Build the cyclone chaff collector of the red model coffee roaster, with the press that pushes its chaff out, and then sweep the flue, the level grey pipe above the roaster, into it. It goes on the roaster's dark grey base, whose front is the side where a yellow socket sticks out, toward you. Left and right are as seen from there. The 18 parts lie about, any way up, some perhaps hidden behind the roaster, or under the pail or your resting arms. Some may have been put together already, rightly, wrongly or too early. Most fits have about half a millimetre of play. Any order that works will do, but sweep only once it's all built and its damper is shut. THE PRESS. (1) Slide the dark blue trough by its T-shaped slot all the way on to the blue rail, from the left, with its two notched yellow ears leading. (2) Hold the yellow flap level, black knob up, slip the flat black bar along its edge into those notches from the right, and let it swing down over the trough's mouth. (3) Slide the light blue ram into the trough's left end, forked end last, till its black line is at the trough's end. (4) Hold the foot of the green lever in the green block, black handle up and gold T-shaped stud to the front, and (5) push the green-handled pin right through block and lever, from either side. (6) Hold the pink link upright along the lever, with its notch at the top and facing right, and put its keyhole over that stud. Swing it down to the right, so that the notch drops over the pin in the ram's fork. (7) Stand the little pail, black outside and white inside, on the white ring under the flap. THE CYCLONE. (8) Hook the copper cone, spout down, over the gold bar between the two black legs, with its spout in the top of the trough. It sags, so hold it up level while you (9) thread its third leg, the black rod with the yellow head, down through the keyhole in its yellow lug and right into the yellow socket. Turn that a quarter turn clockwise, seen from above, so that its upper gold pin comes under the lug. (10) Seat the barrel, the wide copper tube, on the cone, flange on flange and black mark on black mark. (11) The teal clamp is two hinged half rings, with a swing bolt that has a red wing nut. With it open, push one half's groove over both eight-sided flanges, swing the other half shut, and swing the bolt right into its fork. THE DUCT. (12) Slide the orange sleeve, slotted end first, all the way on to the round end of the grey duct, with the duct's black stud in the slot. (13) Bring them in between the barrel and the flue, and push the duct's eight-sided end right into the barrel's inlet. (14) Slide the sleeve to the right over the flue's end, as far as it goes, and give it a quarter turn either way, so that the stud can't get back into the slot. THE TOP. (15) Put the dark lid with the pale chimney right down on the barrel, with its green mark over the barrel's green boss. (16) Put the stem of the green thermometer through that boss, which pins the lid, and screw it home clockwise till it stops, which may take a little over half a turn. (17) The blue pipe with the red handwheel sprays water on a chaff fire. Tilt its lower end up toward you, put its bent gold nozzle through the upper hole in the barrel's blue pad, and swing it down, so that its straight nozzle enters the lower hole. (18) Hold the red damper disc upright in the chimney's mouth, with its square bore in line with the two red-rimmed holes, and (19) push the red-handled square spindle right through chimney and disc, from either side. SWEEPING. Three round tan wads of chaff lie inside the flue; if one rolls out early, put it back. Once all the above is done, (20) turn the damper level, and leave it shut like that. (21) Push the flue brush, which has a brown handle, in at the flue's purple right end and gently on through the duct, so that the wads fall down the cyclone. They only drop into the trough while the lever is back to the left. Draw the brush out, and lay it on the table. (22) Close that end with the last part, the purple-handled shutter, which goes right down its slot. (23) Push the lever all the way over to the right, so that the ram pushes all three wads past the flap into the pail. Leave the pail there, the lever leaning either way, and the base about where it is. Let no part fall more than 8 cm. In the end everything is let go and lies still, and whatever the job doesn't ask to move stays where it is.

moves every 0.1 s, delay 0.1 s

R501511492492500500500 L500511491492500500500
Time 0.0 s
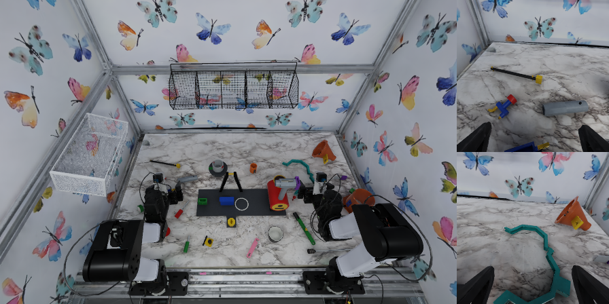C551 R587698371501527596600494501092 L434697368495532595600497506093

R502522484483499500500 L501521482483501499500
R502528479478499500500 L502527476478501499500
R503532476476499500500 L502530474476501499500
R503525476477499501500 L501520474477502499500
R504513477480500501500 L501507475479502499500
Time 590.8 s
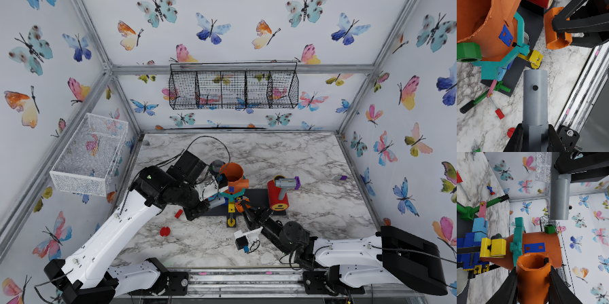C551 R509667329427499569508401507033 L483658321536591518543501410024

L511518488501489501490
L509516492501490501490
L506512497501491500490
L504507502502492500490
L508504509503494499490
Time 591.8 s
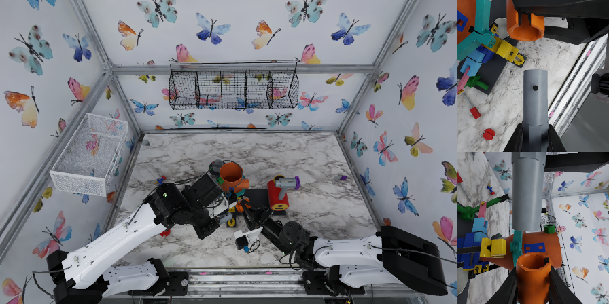C551 R509667329427499569508401507033 L489667313533593515550496414024

L512498516505497500490
L512497516505498499490
L513497516505498499490
L512497515505498499490
L510496514505498499490
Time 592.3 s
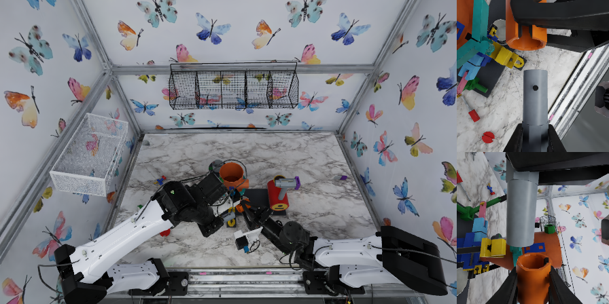C551 R509667329427499569508401507033 L491668314532594514551496414024

L508496513505498499490
L507495512505498499490
L507495512505498499490
L506496512505498500490
L505497510505498500490
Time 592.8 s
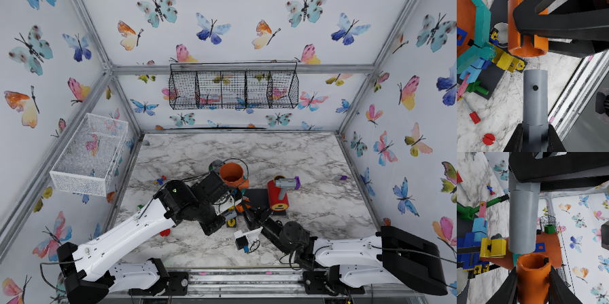C551 R509667329427499569508401507033 L493667316533593516551497414024

L503498507503499500490
L501499504
hold
hold
hold
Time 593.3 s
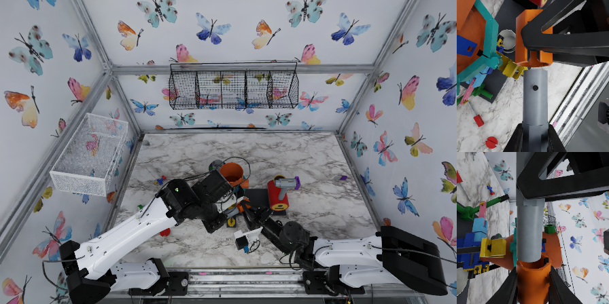C551 R509667329427499569508401507033 L494667317533593519552499414024

hold
L501499501501499497490
L503497503503499495490
L502499503502499496490
L499502500500499498490
L497504499
L497504499
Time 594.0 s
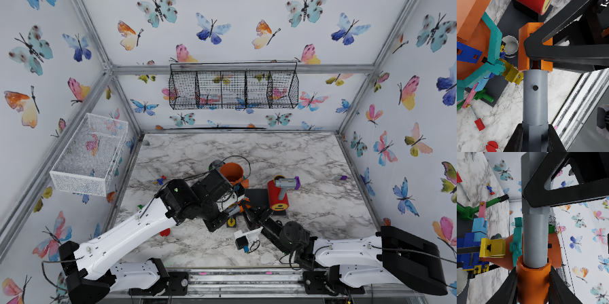C551 R509667329427499569508401507033 L495666319535591521552499415024

L497504499
L497504498
L497504498
L497503498
L498501498
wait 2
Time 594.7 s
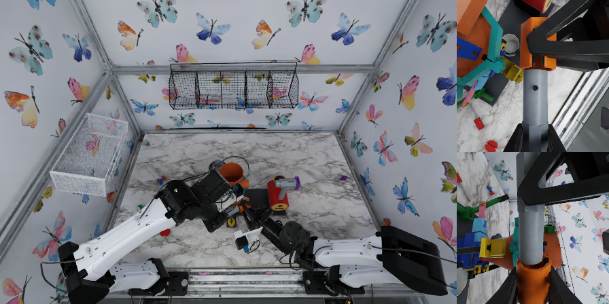C551 R509667329427499569508401507033 L494667318535591521553499415024

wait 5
L500499500501501500490
hold
hold
hold
hold
L501500500
L502499501502501500490
L503500501
L504500501
L502500501
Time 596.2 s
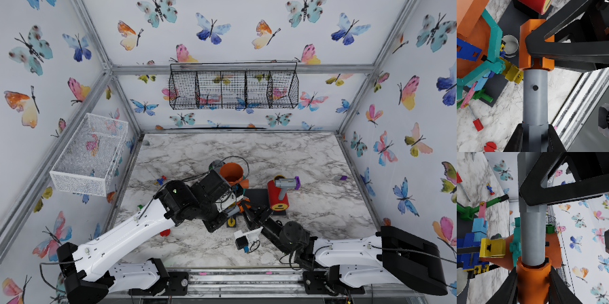C551 R509667329427499569509401507033 L495666318536591521553499415024

hold
hold
hold
L502501501500500501490
L502501501
L503501502
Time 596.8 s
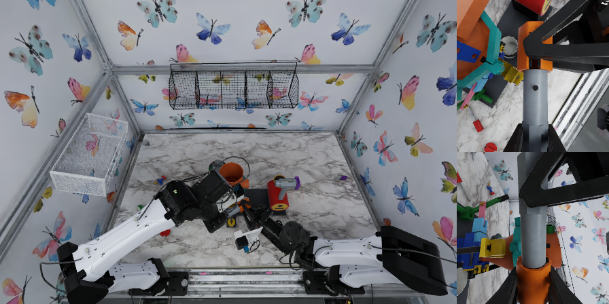C551 R509667329427499569509401507033 L495666318536591521552499415024

L503501503499500501490
L504500503
L504499503
L506498505
R500498499 L508497506
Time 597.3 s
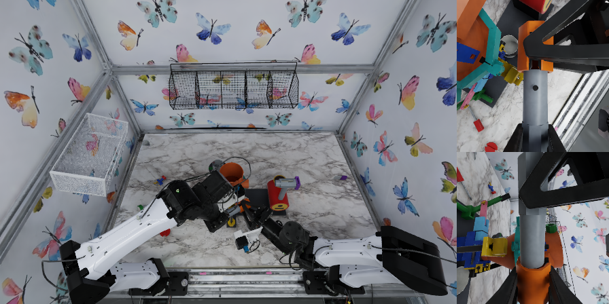C551 R510668329428500569508401507033 L495667319535591521552500415024

R500498499 L509497506
R499498498 L510498506
R498498497 L512498506
R498498496 L514498507
R498497496 L516498507
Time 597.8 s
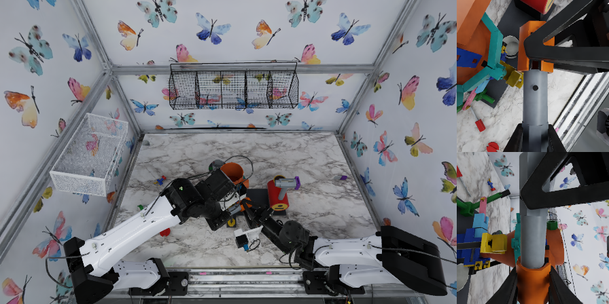C551 R511668330429500571507401508033 L496667320533592521553500415024

R497496496 L500500500500500500490
R498496497 L500500500
R500497500 L496500498
R502499501 L496501498
R502499502 L496501499
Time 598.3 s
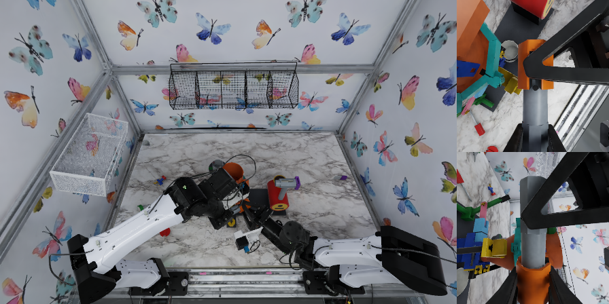C551 R509667329427499568508401507033 L498667321534592521552500414024

R502499502 L496501499
R502499502 L496501499
R502499502500502500506 L497502499499499501506
R502499502 L498502500498499500500
R501499501 L498503501
R501499501 L500503501498498500500
R501499501 L501503502
R501499502 L501503502
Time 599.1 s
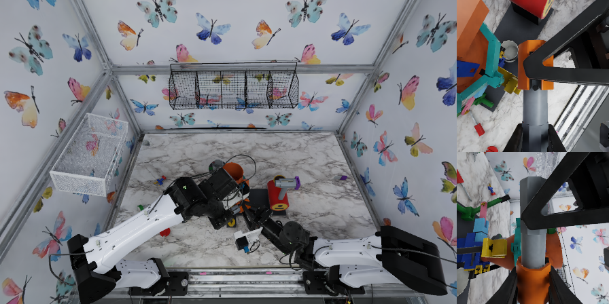C551 R509667328427499568508401507033 L498667321535592521552500414024

L502503503
L504503503
L505504503
L505504503
L505503503
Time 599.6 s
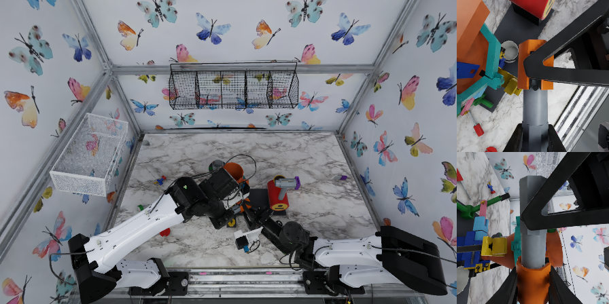C551 R510668329428499569508401507033 L499667321535591521552500415024

R499498499 L505503503499500500500
R499498499 L507502504
R499497499 L508502505
R499497499 L509502506
R498498498 L510503506
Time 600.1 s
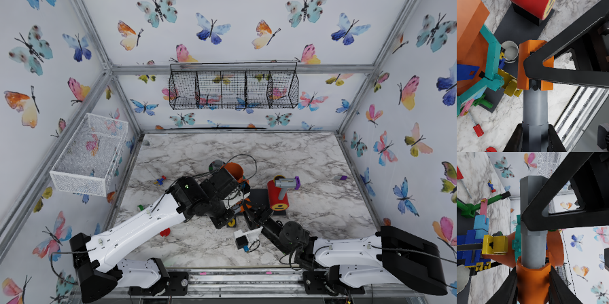C551 R510668329429500570507401507033 L499668321534592521553500415024

R498498498 L511503506
R498498498 L512503507
R498498498 L512503508
R497498497 L513503508
R497497497 L514502508
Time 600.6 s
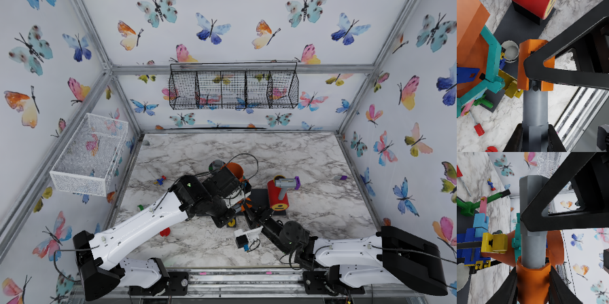C551 R511668330429500571507401508033 L500668322533592520553500415024

R497497497 L515502508
R497497497 L515502509
R497497497 L515502509
R497496496501498502500 L514502509
R497496496501498502500 L514501509501500497500
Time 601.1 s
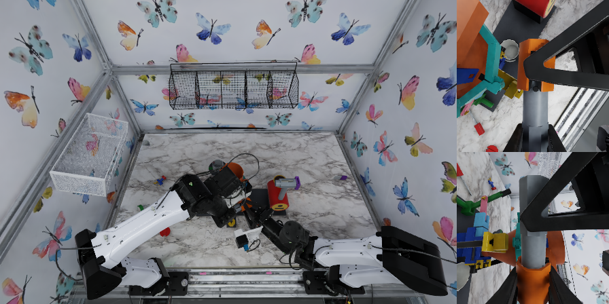C551 R511668330429501571507401508033 L500668322532593520553500415024

R497496496501498502500 L514501509501500497500
R497496496501498502500 L514501509501500497500
R497496496501498502500 L514501509501500497500
R497496496501498502500 L514501509501500497500
R497496496501498502500 L514501508501500497500
R497496496501498502500 L514501508501500497500
R497496496501498502500 L510501506
R497496496501498502500 L506501504
R497496496501498502500 L506501504
R497496496501498502500 L503500502
R497497497 L501500501
R498499498 L501501501
L498502499
R501502502 L496503498
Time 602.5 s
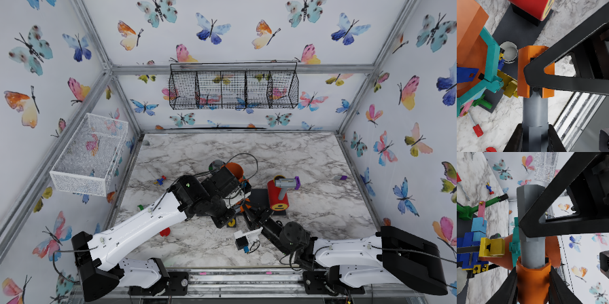C551 R510667328427498569509401506033 L500667321534592520552499415024

R502503503 L496503498
R502503503 L495503498
R503503504 L495502498
R503502504 L495502498
R503502504 L496502499
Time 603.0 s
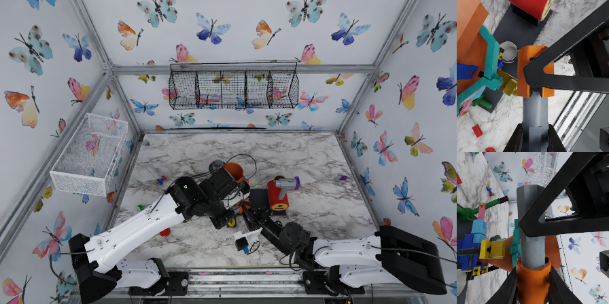C551 R509667328427498568508401506033 L499667321535591520552499415024

R503503504 L496502499
R503502503 L496502499
R502502503 L496502499
R502502502 L496502499
R502502502 L496502499
R502502502 L496502499
R502502502 L496502499
R502502502 L496501499
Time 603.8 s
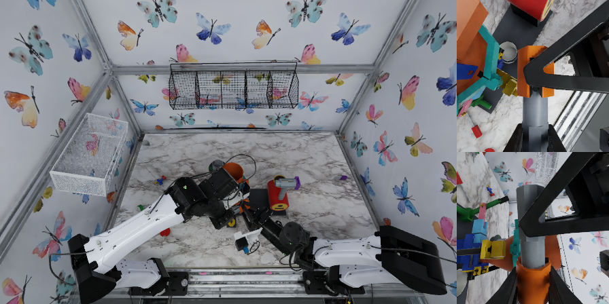C551 R509667328427498568508401506033 L499667321536591520552498415024

R502501502 L496501499
R502501502 L496501499
R502501502 L496501499
R502501502 L496501499
R502501502 L497501499
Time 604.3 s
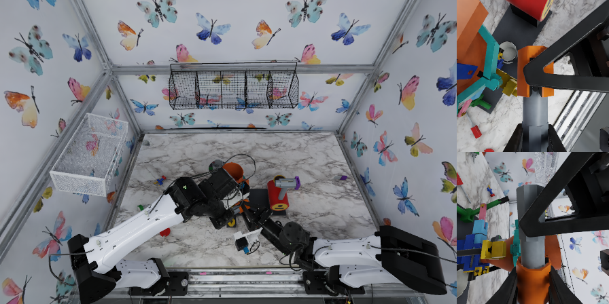C551 R509667328427498568509401507033 L499667321536591520552498415024

R502501502 L498501500
R502501502 L498501500
R502501502 L498501500
R502501501 L498501500
R502501501 L498501501498500503500
R502501502 L499501502496501504500
R502501501 L500501503494501503500
R501501501 L501501502492500501500
L501502501493499500500
R497500497502497499500 L506502502495499499500
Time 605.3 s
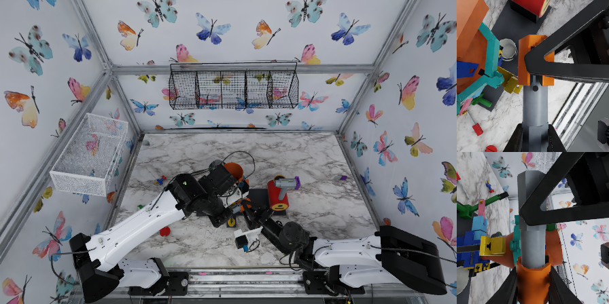C551 R510667329429499571509401508033 L498667321535592516551496414024

R496499496502496499500 L509502503499499500500
R496498495502496499500 L512501503502500501500
R496498495502496499500 L512501504503500502500
R497498496501497500500 L512501506505499503500
R498498497501497500500 L512502506503499502500
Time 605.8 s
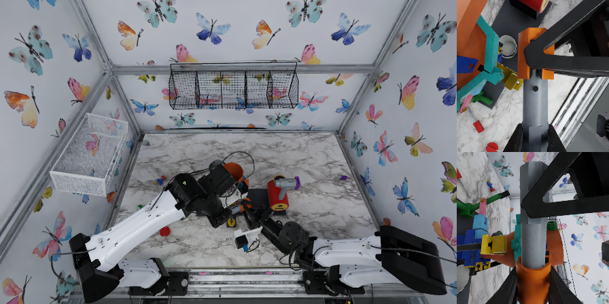C551 R510668329429500570508401507033 L497667320532593517550498414024

R498498497 L513502507
R498498497 L513502507499497498500
R499498497 L513502507496497497500
R499497497 L514502507495497495500
R499497498 L516502507493497494500
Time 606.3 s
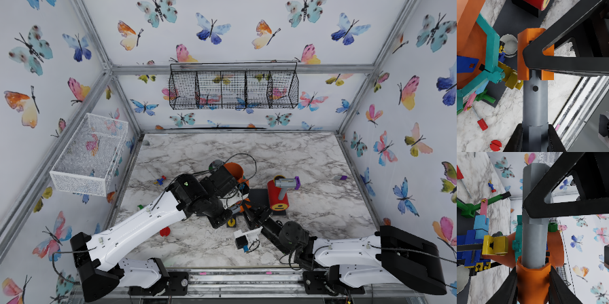C551 R510668329428500570507400507033 L497667320531594517550500413024

R499497498 L516502506496498496500
R499497498 L517502506500499498500
R500497499 L516502506
R500497499 L516502507
R500497500 L515502508
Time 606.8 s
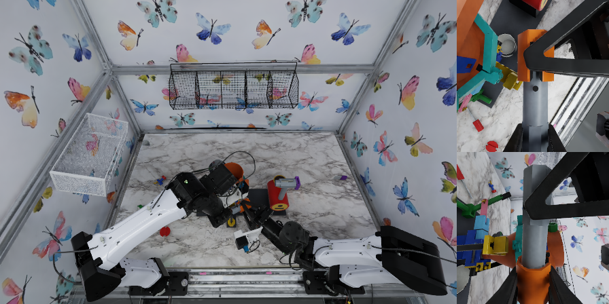C551 R510668329428500569507400507033 L497667320532594515550496414024

R499497500 L515502508
R499497500 L515502508
R499498500 L515502508
R500498501 L513502507
R500497501 L509501505
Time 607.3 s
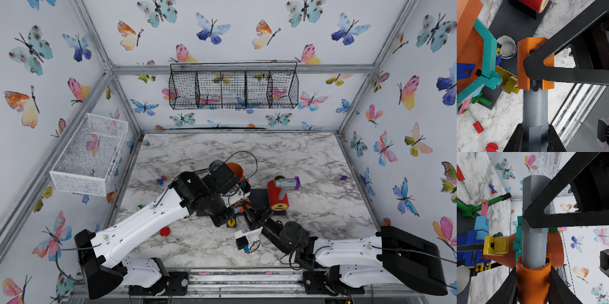C551 R510668329428500569507400507033 L499668321532594515551497414024

R500498500 L507500504
R500497500 L506500503
R500498501 L504499502
R500498501 L502499501
R500498501
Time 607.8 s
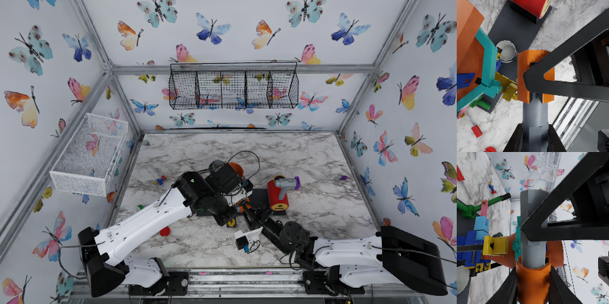C551 R510668329428500569507401507033 L501668322533593516552496414024

hold
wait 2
L500500500499501502500
L499499501499501504500
L499500501497500503500
L498501501496500501500
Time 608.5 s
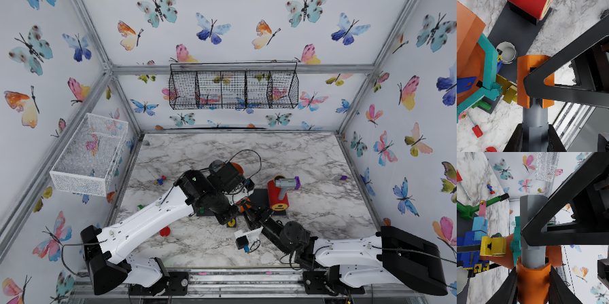C551 R510667329428499569509401507033 L502667323532594515552496414024

L497502500497500501500
L498502500
L499502500499501501500
L500502500501501502500
L500502500502501503500
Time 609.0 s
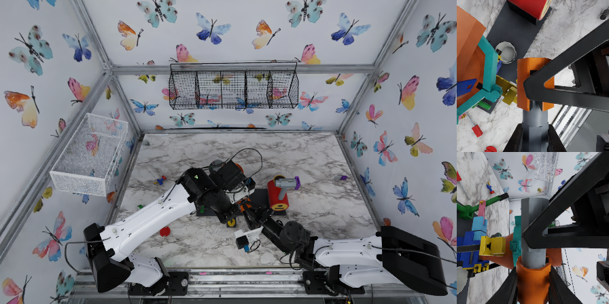C551 R510667329428499569509401507033 L502667323532594514552496415024

L501502501503501503500
L500502503503500503500
L500502503
L500502503500499501500
L500503504498499499500
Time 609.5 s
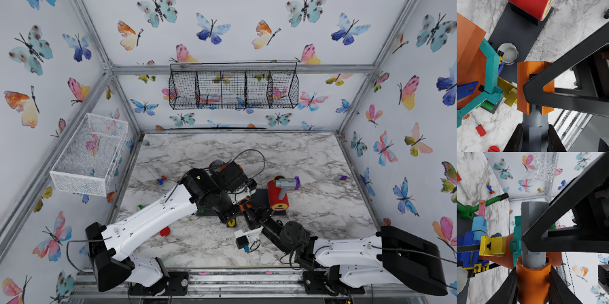C551 R510667329428499569509401507033 L503667324530594517551499414024

L500503503496499499500
L501503502495499498500
L502502502496500498500
L501502502497500499500
L502502502499500500500
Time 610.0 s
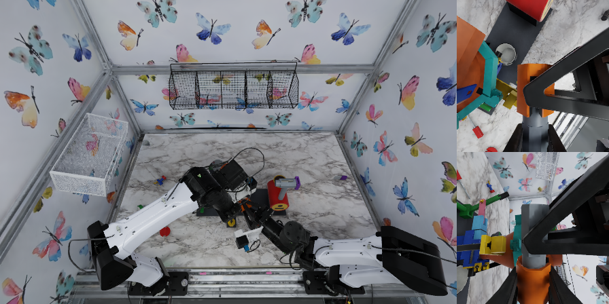C551 R510667329428499570508401507033 L503668324531594514552496414024

L503502501501501501500
L504502502503501501500
L504502503504501502500
L503502505502500501500
L502501505500499499500
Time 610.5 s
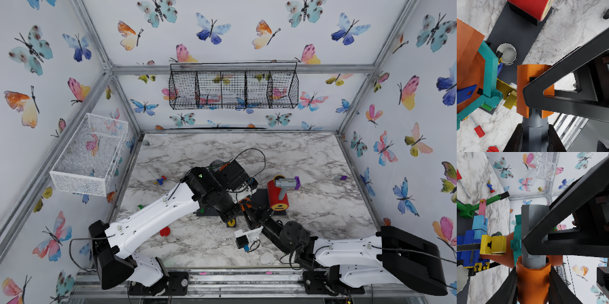C551 R510667329428499570508401507033 L503668324530594515551498414024

L502501504
R499499499 L503501503
L503501503
L503501503
L502501502
hold
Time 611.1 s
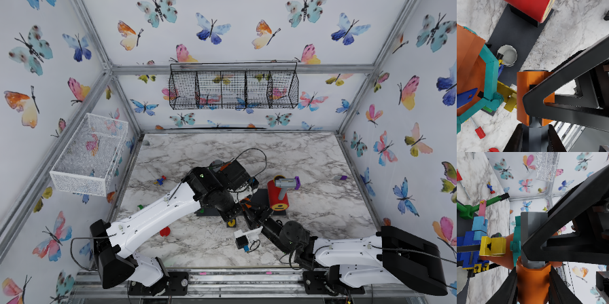C551 R510667329428499569508401507033 L504668325530594516551498414024

hold
hold
hold
hold
hold
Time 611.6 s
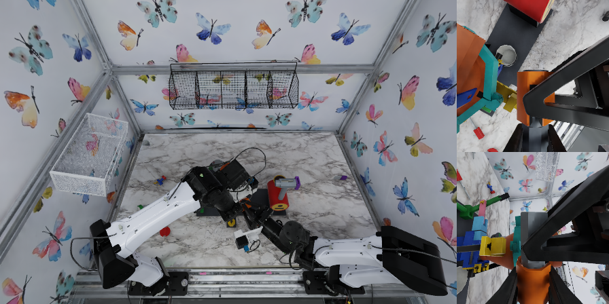C551 R510667329428499569508401507033 L504668325531594515551497414024

L498501500500500501514
L496502499499500502514
R501503500 L496501498500500501509
R503512502498502496500 L497496495
R504515502498502495500 L498494494
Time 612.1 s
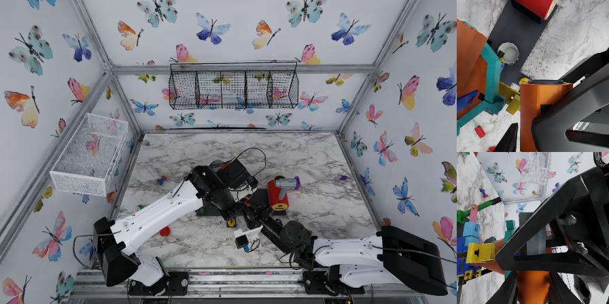C551 R509663329427494568513401505033 L503670326528595515553498415037

R504515502498502495500 L499493494
R503515502498502495500 L499493494
R503515501498502495500 L499493494
R503514501498501496500 L499493494
R502511501498501496500 L499493495
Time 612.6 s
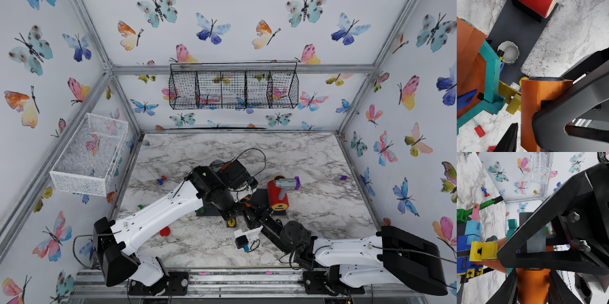C551 R509665329427496568511401506033 L503670326527595515553498415037

R501507500 L499494496
R500504501 L499496498
hold
hold
R500498500
